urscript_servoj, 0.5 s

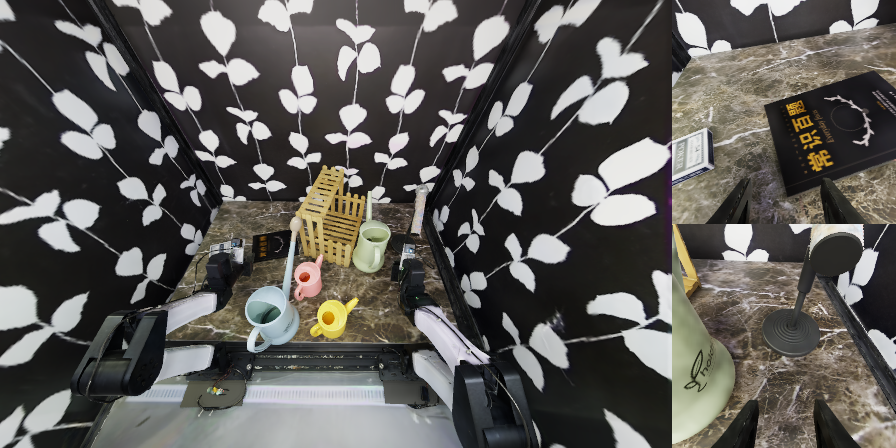R joints 5 62 20 12 17 1, 324 -330 115, 85 -23 -47, -20 -97 12, 42. L joints -1 79 21 30 0 8, 365 302 89, 89 0 -46, -7 -99 -13, 49. Camera -55 -58 799, 64 -1 -77, 0 -100 1
servoj([0.0916, 1.0756, 0.3484, 0.2177, 0.2885, 0.0188]) # right
rq_move(138) # right
servoj([-0.0152, 1.3728, 0.3752, 0.5218, -0.0053, 0.1466]) # left
rq_move(118) # left

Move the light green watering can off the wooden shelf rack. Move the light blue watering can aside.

servoj([0.3267, 0.8072, 0.5406, -0.4348, 0.3703, 0.1979]) # right
servoj([0.0570, 1.2316, 0.4642, 0.1681, 0.3512, 0.1618]) # left
rq_move(122) # left
